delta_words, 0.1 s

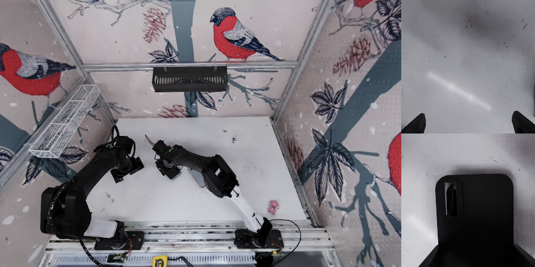R -194 853 478, -27 92 28, 72 1 69, 75. L -355 778 398, -8 99 15, 82 -3 58, 92. Camera 883, -1 76 64, 100 1 0

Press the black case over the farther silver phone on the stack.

R right 4 down 9 away 1 tipaway 0 close 6 L right 0 tipaway 0 open 1
